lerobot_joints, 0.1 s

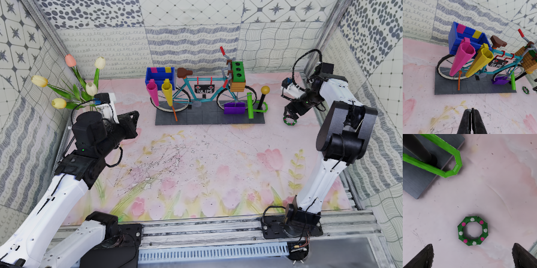R joints -19 116 92 -49 -14 -54, 445 -404 89, 33 15 -93, 61 -79 9, 81. L joints -16 51 40 -8 7 -24, 320 196 263, 86 -38 -35, -20 -87 45, 0. Camera -117 2 858, 51 -2 -86, -5 -100 -1
{"right_j1.pos": -19.4, "right_j2.pos": 115.6, "right_j3.pos": 91.9, "right_j4.pos": -49.0, "right_j5.pos": -14.4, "right_j6.pos": -54.2, "right_grip.pos": 93, "left_j1.pos": -16.5, "left_j2.pos": 50.7, "left_j3.pos": 39.6, "left_j4.pos": -7.9, "left_j5.pos": 6.9, "left_j6.pos": -24.4, "left_grip.pos": 0}

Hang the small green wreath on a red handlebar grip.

{"right_j1.pos": -21.5, "right_j2.pos": 122.8, "right_j3.pos": 99.7, "right_j4.pos": -58.8, "right_j5.pos": -12.6, "right_j6.pos": -61.0, "right_grip.pos": 93, "left_j1.pos": -14.4, "left_j2.pos": 48.8, "left_j3.pos": 45.4, "left_j4.pos": -17.2, "left_j5.pos": 12.2, "left_j6.pos": -14.6, "left_grip.pos": 0}
